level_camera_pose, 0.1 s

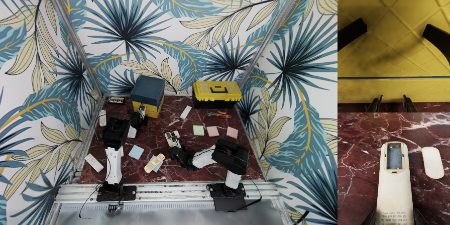R 78 886 378, -28 61 74, 93 -2 36, 43. L -134 871 618, 22 43 88, 97 0 -24, 30. Camera 901, 4 80 60, 100 -5 0
R519721344472561574593498536043 L466718404522543588597500476030

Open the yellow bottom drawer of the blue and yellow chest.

R519721345473561575593499536000 L466724401521551584597499476000
